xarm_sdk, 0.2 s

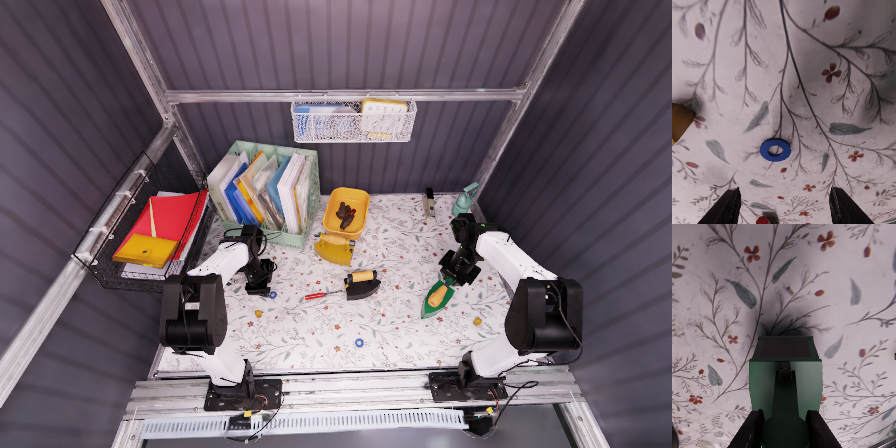R 276 -315 102, 0 0 -100, -72 -69 0, 24. L 298 268 58, 2 -14 -99, 100 0 2, 54. Camera -118 57 883, 63 -2 -78, -4 -100 0
right.set_servo_cartesian([276.0, -315.0, 101.9, -179.9, -0.3, -46.1])
right.set_gripper_position(235)
left.set_servo_cartesian([298.1, 268.3, 58.2, 178.6, 8.2, 89.7])
left.set_gripper_position(534)

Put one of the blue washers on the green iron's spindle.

right.set_servo_cartesian([274.8, -312.9, 101.9, -179.9, -0.1, -46.0])
right.set_gripper_position(144)
left.set_servo_cartesian([295.2, 262.8, 21.1, 179.2, 8.0, 89.4])
left.set_gripper_position(536)
